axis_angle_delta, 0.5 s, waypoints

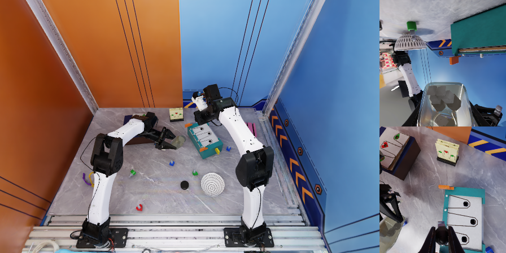R 470 -103 233, 46 38 -80, 53 -84 -9, 15. L 391 12 135, -28 -93 -26, 95 -31 9, 45. Camera -134 -58 879, 65 0 -76, 0 -100 0

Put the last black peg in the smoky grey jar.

right position: -6.2 3.6 4.4; rotation: 0.72 -0.53 0.44 17.6; gripper: 0.0
left rotation: -0.24 0.97 0.04 0.1; gripper: 3.4
